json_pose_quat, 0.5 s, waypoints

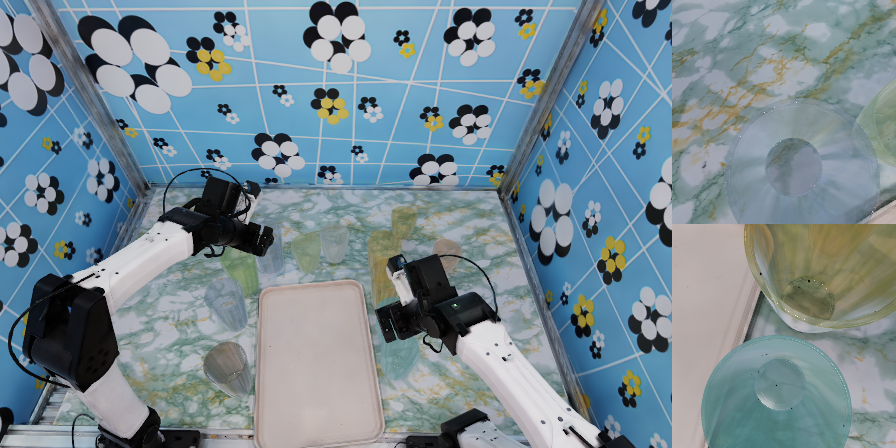R 239 -202 150, 46 21 -86, 41 -91 0, 93. L 427 139 169, 56 -23 -80, -37 -93 0, 93. Camera -132 -79 889, 64 2 -77, 2 -100 -1
{"right": {"position": [0.239, -0.202, 0.150], "rotation": [0.055, -0.944, -0.201, -0.254], "gripper": 0.093}, "left": {"position": [0.427, 0.139, 0.169], "rotation": [0.061, 0.931, -0.179, 0.313], "gripper": 0.093}}

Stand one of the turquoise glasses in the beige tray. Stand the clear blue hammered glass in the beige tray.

{"right": {"position": [0.235, -0.197, 0.154], "rotation": [0.054, -0.947, -0.202, -0.245]}, "left": {"position": [0.429, 0.130, 0.173], "rotation": [0.062, 0.932, -0.179, 0.309]}}
